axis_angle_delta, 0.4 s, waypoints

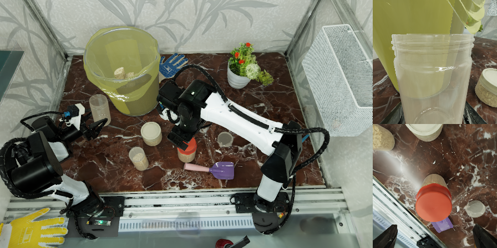R 198 -29 187, 5 7 -100, 81 -59 0, 91. L 317 303 122, 69 -71 -13, -71 -70 3, 64. Camera -127 -12 887, 46 -2 -89, -3 -100 1

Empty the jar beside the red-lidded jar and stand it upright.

right position: 0.0 0.0 0.0; gripper: 9.2
left position: 0.1 -0.6 -4.9; rotation: 0.85 -0.50 -0.16 2.3; gripper: 2.3
